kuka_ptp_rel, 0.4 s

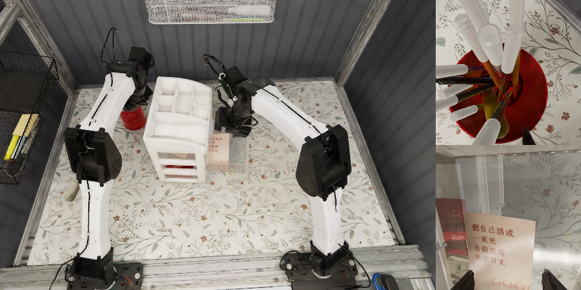R joints 28 120 110 -65 -10 37, 394 -57 138, 12 28 -95, -11 -95 -29, 55. L joints -12 138 137 -70 -22 -53, 536 257 137, 36 31 -88, 69 -72 2, 25. Camera -94 -2 851, 53 -3 -85, -5 -100 0

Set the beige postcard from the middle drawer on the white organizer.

R: PTP_REL {A1 0.00, A2 -0.08, A3 -0.05, A4 0.03, A5 -0.01, A6 -0.03}
R: GRIP(54.8)
L: PTP_REL {A1 -0.07, A2 -0.05, A3 -0.01, A4 -0.10, A5 0.01, A6 -0.06}
L: GRIP(24.2)
